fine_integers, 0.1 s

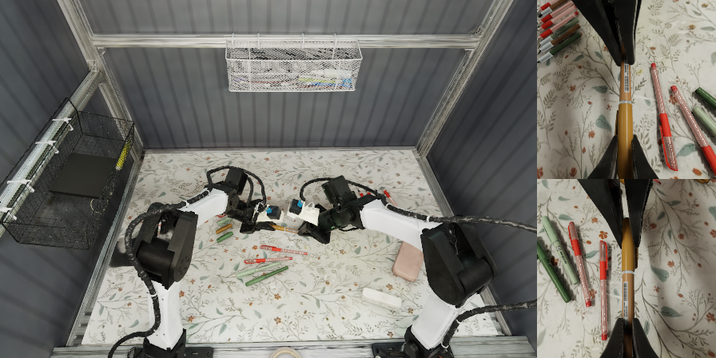R 327 -46 77, 15 63 -76, 97 -25 -2, 10. L 352 47 71, -4 -75 -67, -94 24 -22, 14. Camera -134 61 877, 64 -1 -77, -2 -100 -1
32744,-4576,7746,-20596,-15836,-7355,956,35199,4657,7066,14247,-20335,8765,1405

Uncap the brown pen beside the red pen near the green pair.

31494,-7856,6835,-21838,-15666,-5942,0,36954,8071,7235,15552,-20739,8430,24
